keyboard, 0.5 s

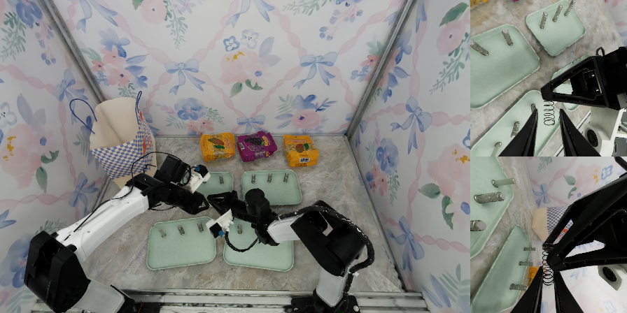R -106 725 418, -90 12 42, -7 -99 12, 16. L -132 714 394, 51 83 21, 75 -31 -58, 32. Camera 878, -3 76 64, 100 3 0

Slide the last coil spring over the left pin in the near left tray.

R> k37 e5 j17 x16 L> d7 r19 w17
